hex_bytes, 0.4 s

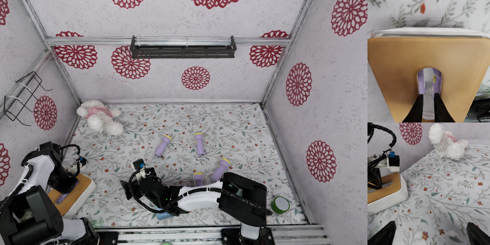R -199 751 341, -71 35 61, 70 24 68, 90. L -475 808 311, -12 99 -4, 90 9 -43, 18. Camera 887, 1 77 64, 100 -1 0

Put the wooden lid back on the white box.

8008008008008008000A681482E85A75587B803B90
